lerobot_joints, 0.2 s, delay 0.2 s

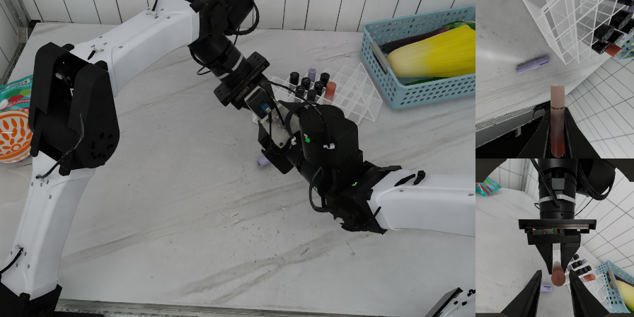R joints 43 83 34 32 15 -25, 336 -50 160, 85 44 -29, 53 -71 47, 43. L joints -30 134 126 -70 41 -63, 374 -46 134, -20 -65 -74, 53 -71 47, 18. Camera -149 -21 728, 57 4 -82, 6 -100 -1
{"right_j1.pos": 43.4, "right_j2.pos": 83.0, "right_j3.pos": 34.1, "right_j4.pos": 31.7, "right_j5.pos": 15.3, "right_j6.pos": -24.8, "right_grip.pos": 45, "left_j1.pos": -30.0, "left_j2.pos": 134.2, "left_j3.pos": 126.1, "left_j4.pos": -69.8, "left_j5.pos": 41.1, "left_j6.pos": -63.3, "left_grip.pos": 19}

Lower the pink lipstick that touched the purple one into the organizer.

{"right_j1.pos": 42.8, "right_j2.pos": 84.3, "right_j3.pos": 34.2, "right_j4.pos": 32.9, "right_j5.pos": 14.1, "right_j6.pos": -25.1, "right_grip.pos": 45, "left_j1.pos": -30.0, "left_j2.pos": 134.3, "left_j3.pos": 125.9, "left_j4.pos": -70.2, "left_j5.pos": 40.9, "left_j6.pos": -63.2, "left_grip.pos": 6}
